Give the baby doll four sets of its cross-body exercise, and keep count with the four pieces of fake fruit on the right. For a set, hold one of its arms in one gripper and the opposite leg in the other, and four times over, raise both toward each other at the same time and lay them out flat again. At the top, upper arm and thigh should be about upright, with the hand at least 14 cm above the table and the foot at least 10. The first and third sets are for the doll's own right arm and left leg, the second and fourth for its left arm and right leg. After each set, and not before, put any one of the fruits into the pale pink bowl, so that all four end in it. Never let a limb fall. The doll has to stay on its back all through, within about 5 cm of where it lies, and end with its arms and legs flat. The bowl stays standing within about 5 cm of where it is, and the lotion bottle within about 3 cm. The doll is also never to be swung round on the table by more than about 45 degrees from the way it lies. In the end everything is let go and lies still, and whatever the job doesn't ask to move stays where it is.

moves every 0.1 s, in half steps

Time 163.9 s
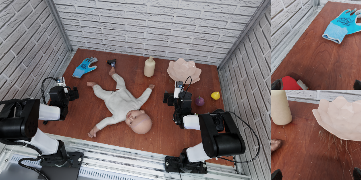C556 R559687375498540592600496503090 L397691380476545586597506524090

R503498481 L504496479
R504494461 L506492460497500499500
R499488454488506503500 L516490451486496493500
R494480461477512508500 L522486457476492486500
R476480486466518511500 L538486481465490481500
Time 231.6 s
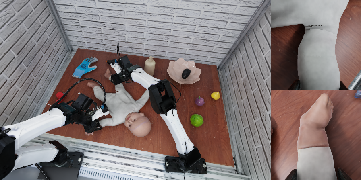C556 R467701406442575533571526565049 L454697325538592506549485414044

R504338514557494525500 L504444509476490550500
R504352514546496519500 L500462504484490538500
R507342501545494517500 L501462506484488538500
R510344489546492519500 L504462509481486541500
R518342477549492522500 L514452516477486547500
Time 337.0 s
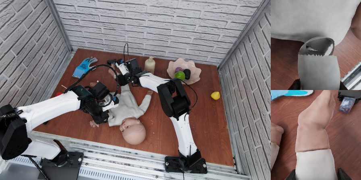C556 R475693402441567544571517569049 L460688330522598503554490416043

R466514550481518497500 L474552492522504462500
R467510548482516499500 L480558494520502462500
R467504548487516501500 L486562498518502466500
R468490547497516508500 L497548503511502475500
R469490544500516509500 L509538509512500473500
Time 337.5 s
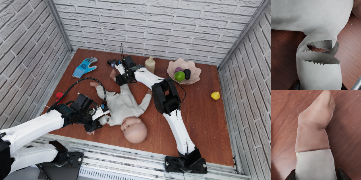C556 R475702404450581532575522562049 L454697326541590515549492413043

R470492540500514509500 L513528514513498470500
R470498535497512508500 L516524517514498467500
R470494535500512509500 L521504521515498469500
R471492533502512510500 L518498520515500474500
R471490533503510512500 L514500516513500479500
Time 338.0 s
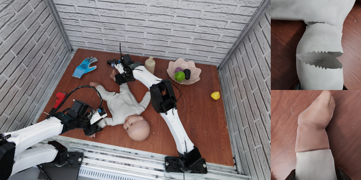C556 R475704406454584527577523559049 L454703325550584518549489414042

R470488531503510512500 L510504513512500482500
R470490531503510512500 L507506510511500484500
R473492532503510512500 L504508509510502487500
R474492531506510513500 L503506507507502490500
R474492529508510512500 L501504506505502496500
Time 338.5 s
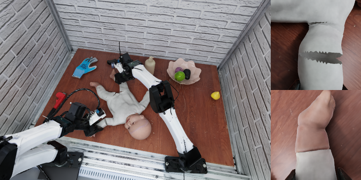C556 R474704406455586525578524559049 L454704326557579522549489414042

R474492529508510514500 L501502506
R474492529508510514500 L500502504
R474492529508510514500 L500502504
R474492529508510514500 L500502504
R475492528508510514500 L500502504
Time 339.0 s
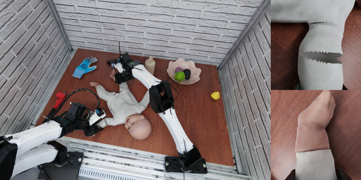C556 R474704406455586525578524558049 L454704326557579522549489414042

R475492528508510514500 L500502504
R471480537514510516500 L492508497500502504500
R466468546519510518500 L485514491496502511500
R464448551527510521500 L479506487488502523500
R459428556537508525500 L473496484482502534500
R461406550546506530500 L476478486476502544500
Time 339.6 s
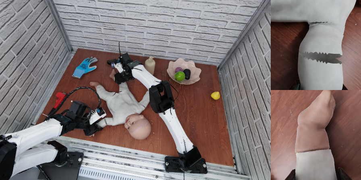C556 R474704406455585527578523558049 L454703326552583520550489414042

R461382544555502535500 L481464487472500550500
R461360535560498537500 L484458489469500553500
R461342526563494538500 L489452490467496554500
R462354523551494532500 L483470486474494540500
R465346509551490532500 L485468487474492540500
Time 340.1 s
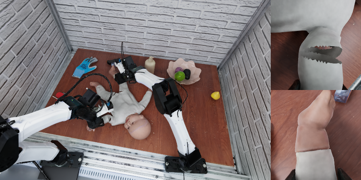C556 R474698407447574542576519562049 L456694328530595508549492413042

R469340494551488532500 L490462487470492542500
R472350497546488530500 L494464492476492535500
R476350485546484530500 L503462492475490533500
R479358472546480530500 L505460491472488536500
R484360459550478534500 L515454500469490543500
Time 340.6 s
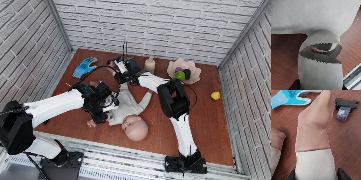C556 R474686403439560551572515568049 L459689331507600497551494414042

R489364450550474534500 L523454498467490543500
R493384446548470533500 L521458497469490543500
R493402446545468532500 L523460498470490540500
R496426451540470530500 L528466503474490531500
R497444455536472526500 L532470508478490525500
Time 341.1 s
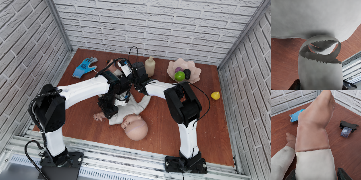C556 R476676396426538555562508578049 L465685334479596481554495416042

R496466471522482514500 L531482510488492508500
R494484483510490507500 L533492514499494492500
R489498500494498496500 L519500509508496474500
R486506513485506491500 L515506509516496462500
R482516528476512486500 L505510502522498451500
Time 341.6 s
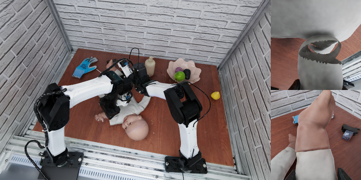C556 R476676395424537554560507580049 L466685333477595480555496417042

R480522539473516484500 L501508502525498443500
R482528543469518485500 L499510503526500440500
R483530545470518487500 L498512501524500441500
R486532541471518489500 L498516501523500444500
R486532541471518489500 L497520499524500446500
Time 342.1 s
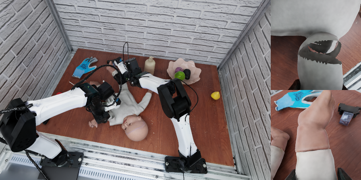C556 R473688404437560550570514570049 L459690330511599498553493416042

R488534536472516491500 L500524500523500448500
R489532534473514493500 L500528500522502451500
R490526526476514495500 L506532504523502453500
R491520524477512497500 L510538507524504452500
R490518522479512498500 L513538510525504454500
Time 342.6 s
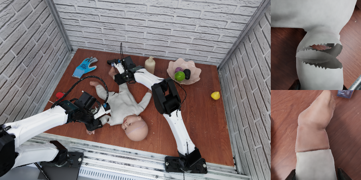C556 R473701406449578537576520562049 L454698326536593511552490415042

R489522520479510498500 L521532517526504451500
R486512522486510502500 L523518522527502453500
R485504524488508503500 L525508522526502455500
R477482532500508509500 L508508507517502475500
R473468543508506512500 L490512493507504492500
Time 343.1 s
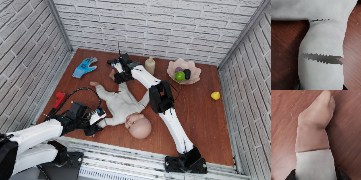C556 R473704407455585528578523558049 L454705326554582521551488415042

R472448545522506519500 L484500488495504513500
R469428549533504525500 L479492483486504528500
R469408544544502529500 L480474485479504540500
R470382540551500532500 L483462486473504547500
R470360531557496534500 L485456487469502553500
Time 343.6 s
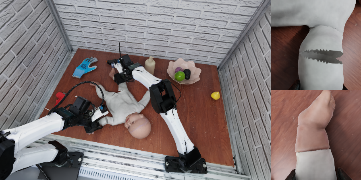C556 R473703407452581534578522559049 L455699327543589515550490414042

R471344519559494535500 L488454488467500554500
R471356519549494531500 L484470483474498540500
R476348504548490529500 L486468484474494540500
R479348492548486529500 L492462486470492542500
R483342477552482534500 L506450495468494547500
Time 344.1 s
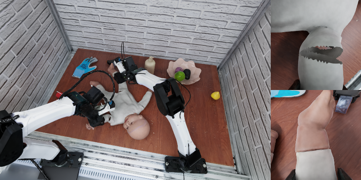C556 R473692406443567548574517565049 L457692329519598503549493413042

R486342464552480534500 L514448496466492546500
R490358454550476533500 L513454494466488546500
R492378449549472531500 L512456492466488546500
R494398448547470532500 L515458495468488545500
R497412444544468531500 L519460498469488543500
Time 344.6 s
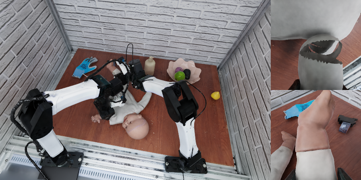C556 R475678398430546555566511575049 L463686333490599488552495415042

R499432450538470527500 L523466503473490534500
R502450455532474523500 L527472506477490528500
R499472472519482513500 L527484507489492509500
R498490486509490505500 L529494511498494495500
R492504501494500496500 L518502507506496475500
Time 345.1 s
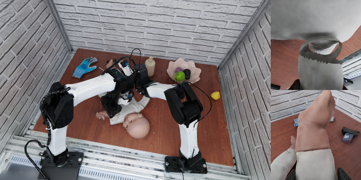C556 R476674395423533554560507580049 L467684334475595479555495417042

R489512514484506489500 L514508507514496463500
R484522529476512485500 L503512501520496452500
R482528539473516484500 L499510503526498445500
R485536544469518485500 L497512503526498440500
R487538545469520485500 L496512502525500443500
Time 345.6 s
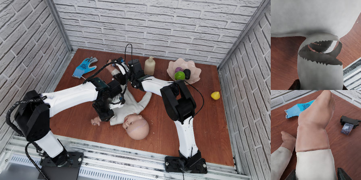C556 R473681401431550553566511575049 L461688331498600492554494416042

R489542544467518486500 L498516501524500446500
R491540543466518489500 L498520501524500446500
R492542536469516490500 L495528498525500447500
R495540533470516492500 L490534493524502450500
R495534528473514493500 L499538498524504452500
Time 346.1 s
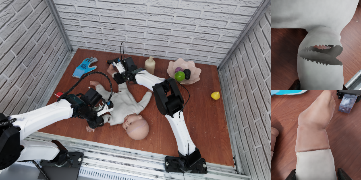C556 R472695407443569545573517566049 L456694328525597506554491416042

R495524524476514495500 L509536505523506454500
R493506523485512500500 L524518515520506462500
R492504521488510503500 L533504520523508459500
R490504522491508504500 L536494521525508458500
R489506520491508504500 L536492521526508455500
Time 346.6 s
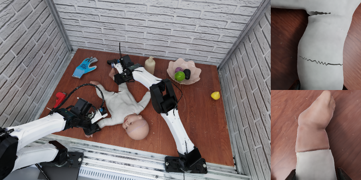C556 R473703407452582532577522559049 L451705325540590515554490416042

R487500521496508506500 L537484523522508462500
R486496524500506509500 L534482522519510469500
R485492524502506510500 L532484517516510473500
R485494524500506509500 L528488514516510473500
R485496524500506509500 L525490511515508476500
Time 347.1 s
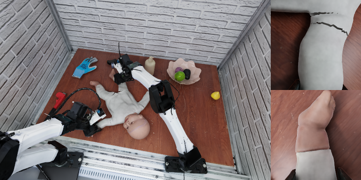C556 R473704407454584529578523558049 L452706325549585520553489416042

R485498524500506509500 L521492508514510478500
R486500524502506510500 L520490504512510482500
R486500522505506511500 L518490505509510485500
R486500522505506511500 L517490503506510489500
R484498523505506511500 L517490503505510491500
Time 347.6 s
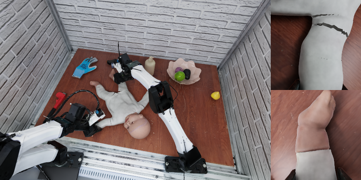C556 R473704407455585527579523557049 L452707326554581523552489416042

R486498524505506511500 L517490503505510491500
R486498522505506511500 L516490502505508491500
R484498523506506513500 L516490502505508491500
R484498523506506513500 L516490502505508491500
R483498521506506513520 L515490504505508491517
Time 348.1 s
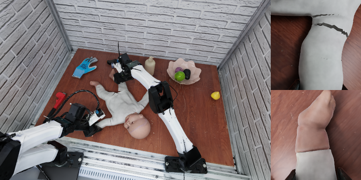C556 R473704407455585527579524557052 L452707326554581523552490415045

R483498521506506513520 L514490502505508491517
R486500517505504511512 L512490503504506494511
R494496505 L507496501
R496494500
R498494496
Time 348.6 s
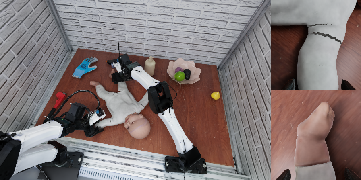C556 R470705410451582530579526555067 L454706327558578523549490413058

R509468490499498498510 L493494490498500501511
R519446483501498497511 L488486483500500500511
R525422478501500497506 L484476483500500500505
R528392479 L483476481
R534374489506504499500 L479478483491498504500
